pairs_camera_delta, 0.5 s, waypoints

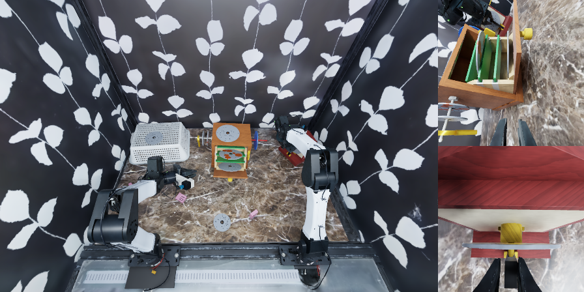R 403 -1 979, 56 23 79, 50 67 -55, 21. L -121 129 842, 85 -9 52, -5 97 24, 13. Camera 856, 1 -64 -77

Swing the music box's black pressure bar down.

R: position x=+0 y=-1 z=-1 rotation rx=-0.1 ry=+0.0 rz=+0.0 grip=-10 | L: position x=+0 y=+0 z=+0 rotation rx=+0.1 ry=+0.0 rz=+0.0 grip=-1
